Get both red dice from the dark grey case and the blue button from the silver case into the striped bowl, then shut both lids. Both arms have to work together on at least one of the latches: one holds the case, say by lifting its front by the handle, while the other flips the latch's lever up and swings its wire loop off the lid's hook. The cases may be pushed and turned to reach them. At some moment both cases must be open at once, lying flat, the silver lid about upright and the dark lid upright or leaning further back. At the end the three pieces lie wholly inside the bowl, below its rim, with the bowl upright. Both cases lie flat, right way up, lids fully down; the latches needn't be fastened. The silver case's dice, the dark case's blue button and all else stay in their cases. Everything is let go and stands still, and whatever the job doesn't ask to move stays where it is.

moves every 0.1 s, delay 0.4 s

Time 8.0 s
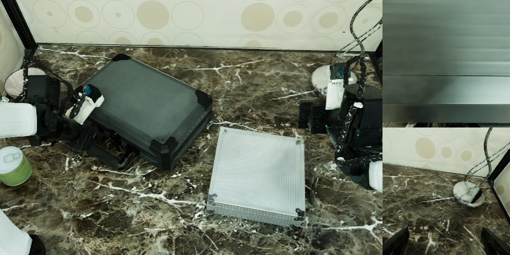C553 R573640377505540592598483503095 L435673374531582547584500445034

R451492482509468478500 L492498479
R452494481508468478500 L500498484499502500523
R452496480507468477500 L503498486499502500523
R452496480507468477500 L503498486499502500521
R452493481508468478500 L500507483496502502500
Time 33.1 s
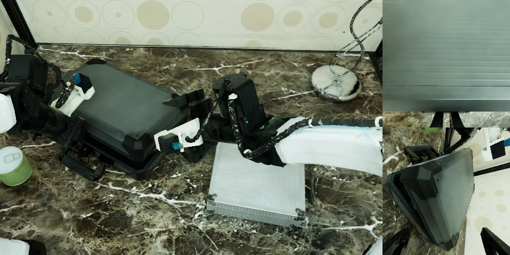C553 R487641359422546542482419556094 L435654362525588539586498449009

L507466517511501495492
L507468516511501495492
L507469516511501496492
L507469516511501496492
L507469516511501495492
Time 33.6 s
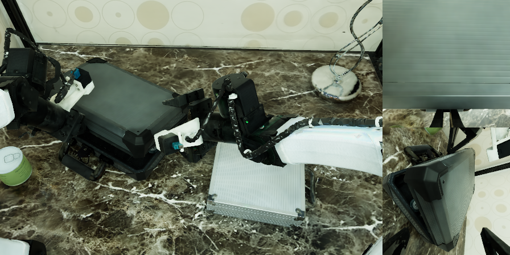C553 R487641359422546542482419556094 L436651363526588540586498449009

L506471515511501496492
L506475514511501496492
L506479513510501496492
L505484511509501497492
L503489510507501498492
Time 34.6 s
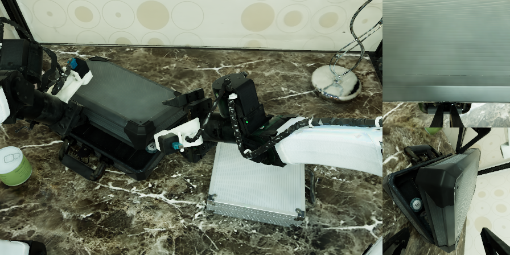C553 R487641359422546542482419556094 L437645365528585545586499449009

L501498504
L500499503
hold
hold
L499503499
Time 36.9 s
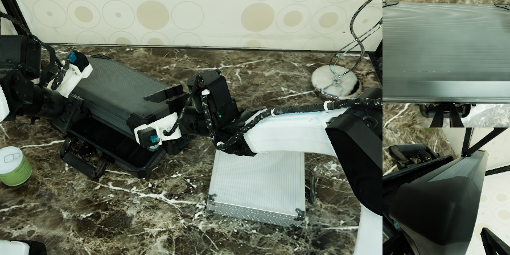C553 R475645367421545542482418554094 L438642368531582549585499448009

R495503504 L492510484496499499500
R495502504 L485511475495499498500
R495501504 L478512466495500498500
R496495506 L474518457492500498500
R499477511500503509491 L479522457490501498500
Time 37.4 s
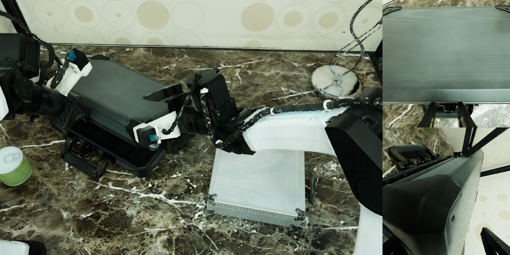C553 R475646367421546542482419555094 L438642369530581550585501447029

R501465515498505515491 L486525459488501498500
R505455520493507522490 L496525465488502498500
R510445527491510528494 L502525470488501497500
R514439533489512532491 L505524474488501497500
R517436536489513533494 L505523475487500496500
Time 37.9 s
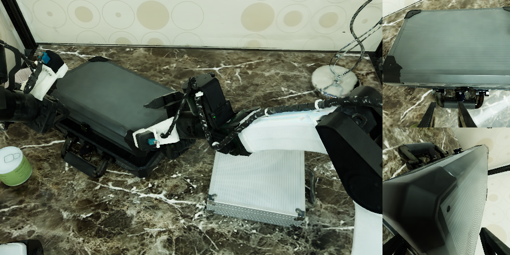C553 R475651366423551539480424561089 L427638365528577557586506449029

R519437538487513533490 L505523475487499496500
R520440536486512532492 L505523475487498496500
R520445536484511531495 L505523476487498496500
R520450538483511530500 L504520478489498496500
R520459540482511528500 L503513483491498497500
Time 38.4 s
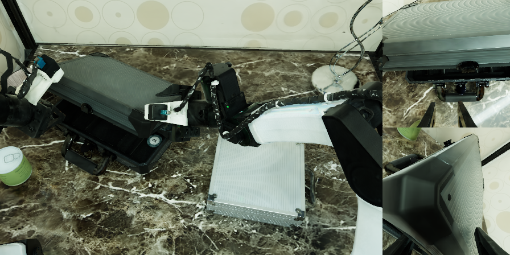C553 R480646373418542538505438578076 L425639363529577556584507447029

R519470540480511526500 L502507489494499498500
R517486537477509524500 L502503494497499499500
R517501533472508521500 L500501498
R517512531470507519500
R518518531469506519500
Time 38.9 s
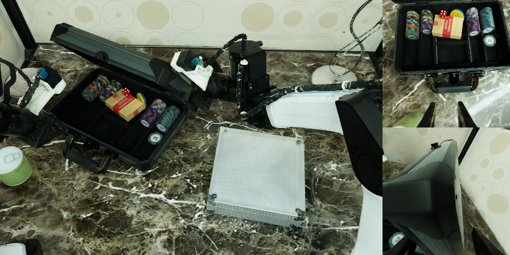C553 R489631388414522547537464585071 L426644358530582549585501447029

R517522529469506519500 L505502516496499503505
R516525529469505519500 L510504532493498507505
R515527526469505520500 L520506553488499510500
R512527522470503520500 L524506567486498512500
R509529518471502520505 L526511572487499512500
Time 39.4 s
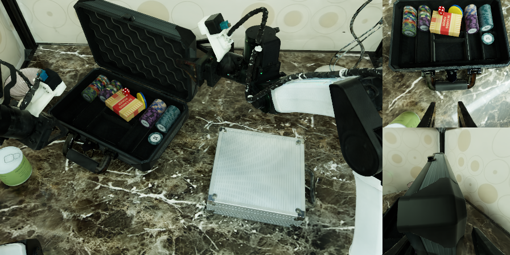C553 R497627404417512554555501584071 L426645357530583548585499448030

R507529515471501521505 L526518570487500511500
R504529511473499520505 L524525559488501510500
R501524508476497519500 L522528551489503509500
R496516504481495517500 L517524537492503507500
R494510502485494516500 L512519529494503506500
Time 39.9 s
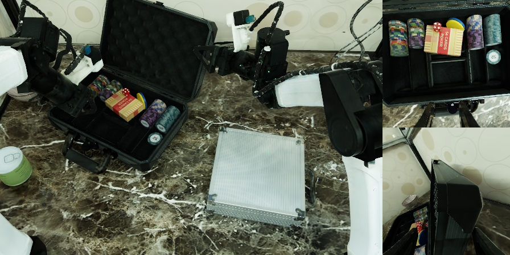C553 R508637419423511562560544567074 L439648379524591532583498444034

R495515500486495514500 L505511516496502505500
R497526500485496511500 L502506509498501504500
R498528498486497508500 L500505503499501503500
R497527497487497505500 L500505503
R497522495491497503517 L500505503
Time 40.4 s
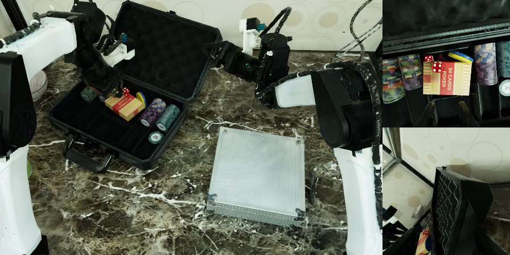C553 R512645426423510563548573548077 L449657397519596522580498440034

R498517495494497501517 L500504504
R499516494496497500509 L500504504
R499517494497497499500 L500504504
R498517494498498498500 L500504502
R498518494498498498500 L500503501
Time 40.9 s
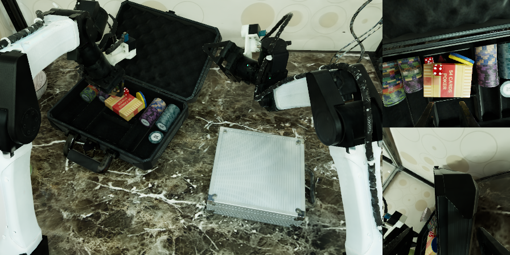C553 R512649427422508561539583539089 L449657398518596521580498440034

R499517495498498498500
R500514496498499498500
R500510496
R501506497
R501504498
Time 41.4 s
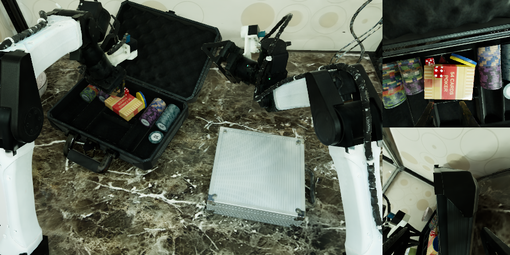C553 R511650427421508560538584539093 L449658399516596521580499440034

hold
hold
hold
R508498495500499500500
R515496489501499500500
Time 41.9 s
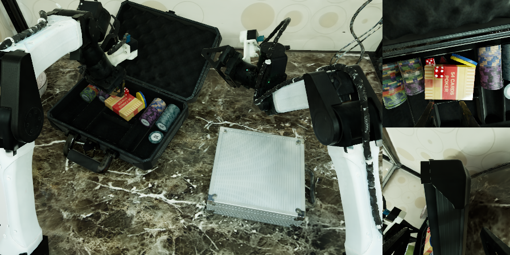C553 R511653426420510560539584538093 L449658399516596521580500440034

R524493482
R533481481504499501500
R538466479507501501460
R538459477508502500460
R534462460505504494461
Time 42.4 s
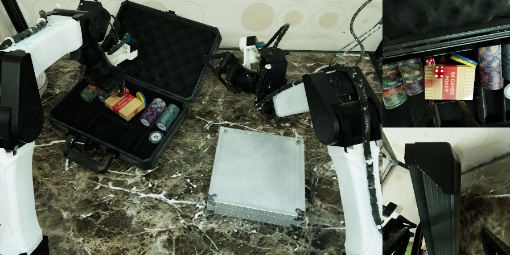C553 R512659422420514558539585534093 L449658399516596521580500439034

R531468445502506489482
R529472434499507485490
R530476433499508483500
R530483436498505482500
R530492437497501481500
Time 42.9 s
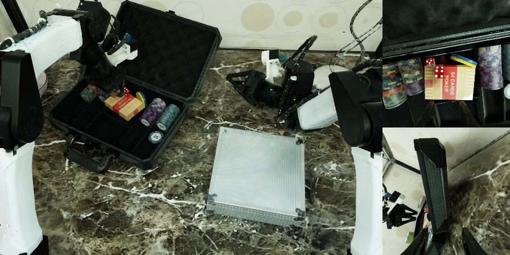C553 R527657407422520559544585530041 L449658399516596521580500439034

R530498444497495481500
R531503448498490481500
R531506455500483480500
R527508455501476481500
R525506459502471481500
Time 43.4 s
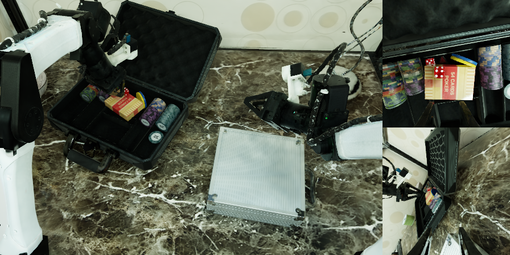C553 R535647379428534561560575528036 L449658399516596521580500439034

R524498463505468481500
R524492465508466481500
R524495463508465480500
R524501461506464480500
R525502460506463480500
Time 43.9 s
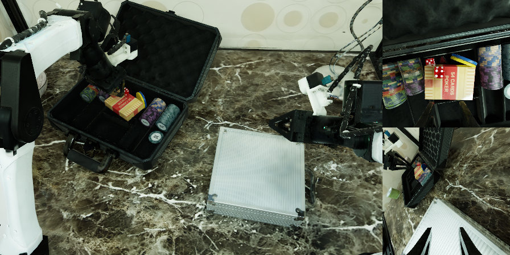C553 R548648366429551549570558542036 L449658399516596521580500439034

R527500461507463479500
R529499462507464478500
R530499464507464477500
R531499465507465477500
R529504465506468480500
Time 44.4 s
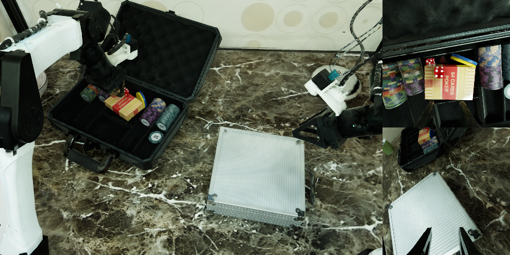C553 R559646359430565529560531574036 L449658399516596521580500439034

R528508466506472482500
R521515466503480488500
R515521466501487493500
R508520466498493497500
R505514472498496499500
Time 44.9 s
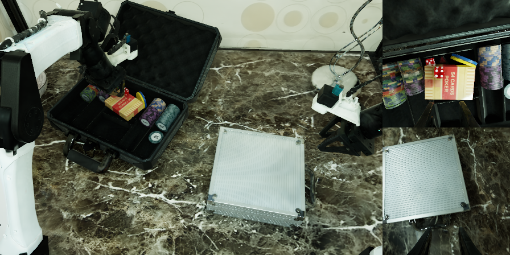C553 R570647351443581515530504595036 L449658399516596521580500439034

R503503482
R501498488
R500494491
R499494490
R499494489497501501500
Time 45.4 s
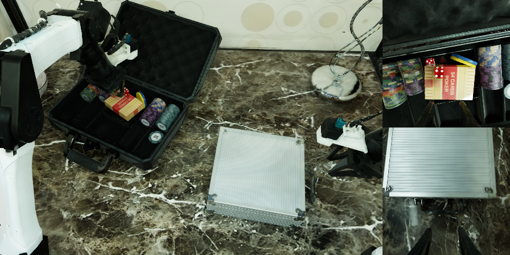C553 R574656342448585509516500599036 L449658399516596521580500439034

R499494489497502501500
R499495489497501501500
R498497490496501501500
R498499493496501501500
R499500496
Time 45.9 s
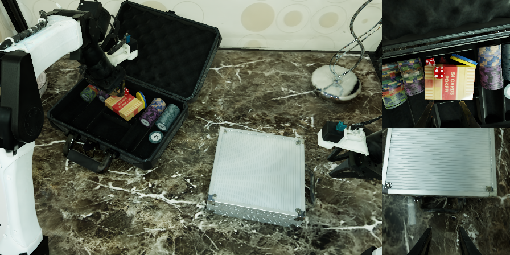C553 R575656342448585510515497599036 L449658399516596521580500439034

R499500498
hold
hold
hold
L502504508500497500500
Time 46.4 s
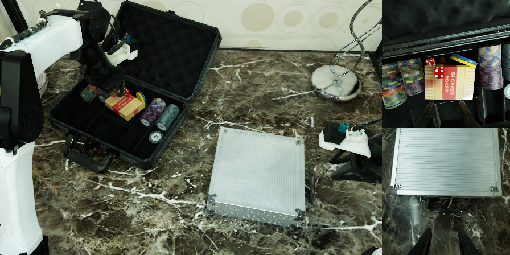C553 R574654339447585508516500599036 L449658399516596521580500439034

L504508516500495501500
L506512522500493501500
L505514521499491501500
L501511515499492501500
L498509511500493501500
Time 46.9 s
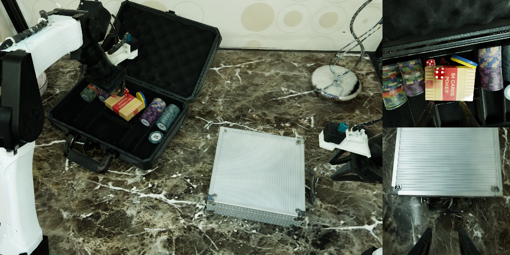C553 R574654339447585508516501599036 L450658400516596521580500440034

L496509507500494501500
L497509507501495502500
L497507507501496502500
L497507505501497502500
L496507504501497502500
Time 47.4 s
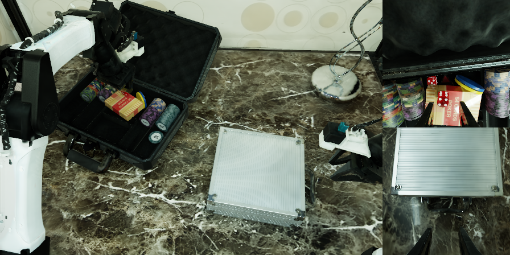C553 R574654339447585508517501599036 L453663407516596522583498444034

L496509503501497502500
L495511501500497502500
L495513499499498502500
L495513497499498502500
L495513497498498502500
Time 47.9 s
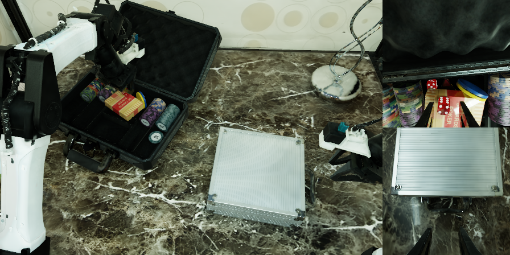C553 R574654339447585508517501599036 L454665408516596522584498446034

L495511497498498502500
L495508498499498502500
L495507498499498502500
L495507498499498502500
L495506498499498502500
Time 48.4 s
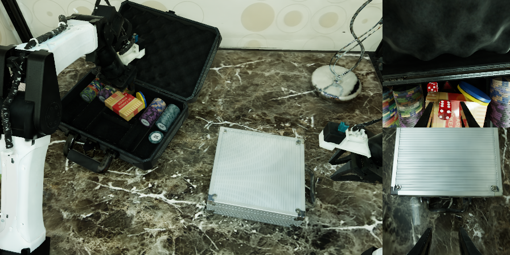C553 R574655339447585508517501599036 L454666408516596523584499446034

L496505498
L498503499
hold
hold
hold
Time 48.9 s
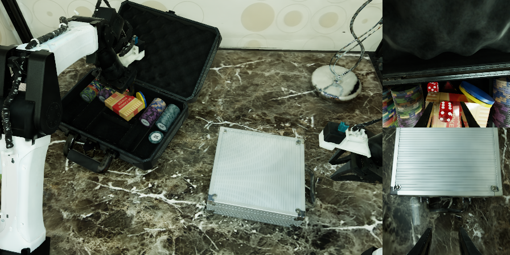C553 R574655339447585508517501599036 L453667408515596522585499447034

hold
L500501499500500500466
L500501499500500500466
L500501499499500500487
L500500499499500500486
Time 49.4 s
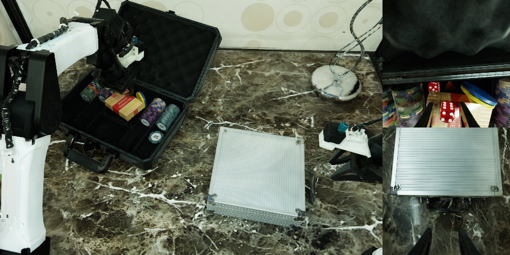C553 R574655339447585508517501599036 L453668408514596523585500447034

L500500499499500500486
L500490495498500500490
L499481491496500500490
L498458492496500500490
L498437495
L482437503504492500490
L466450504506485500490
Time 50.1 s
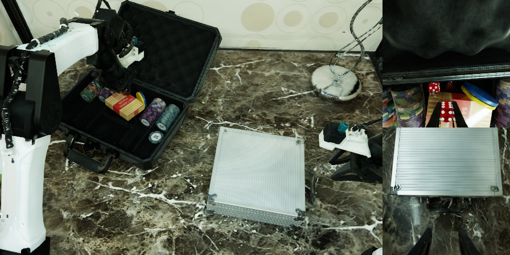C553 R574655339447585508517501599036 L453668408514597522585500448015

L441474499505475500490
L424477501507469500490
L417475501510465501490
L419471505513464501490
L422472505514465501490
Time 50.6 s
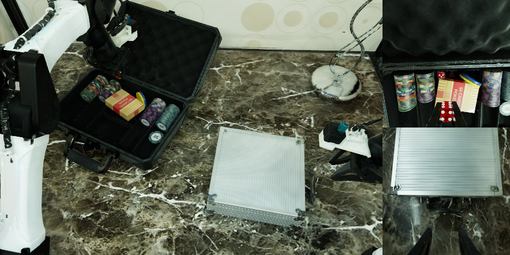C553 R574655339447585508517501599036 L449653409513596523589499454015

L424474505513465501490
L423477506513466501490
L423478505512467502490
L431486505511476502490
L439494506509485501490
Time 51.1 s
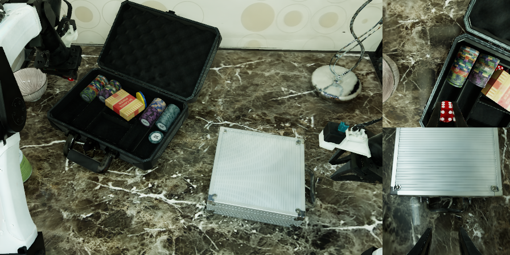C553 R574655339447585508517501599036 L416653408500596528600501497015

L453499508507493502490
L464504508505497501490
L480499509504500502490
L490492511505502502490
L495485512506503502490
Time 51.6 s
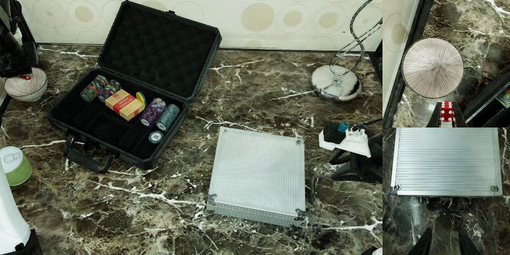C553 R575655339447585508517501599036 L389653407489594532595501532015

L496484512506503502490
L496486511506503502490
L497487510505503502490
L497489509505502502490
L498491506503501501490
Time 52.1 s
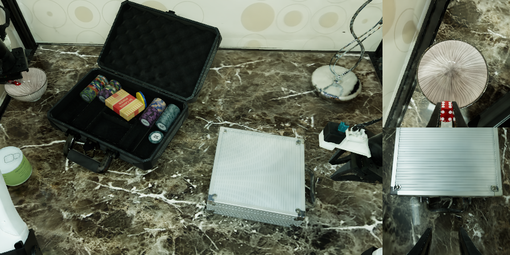C553 R575655339447585508517501599036 L382657407488594531594501535015

L498495503
L499497501
hold
L500502498
L500502498
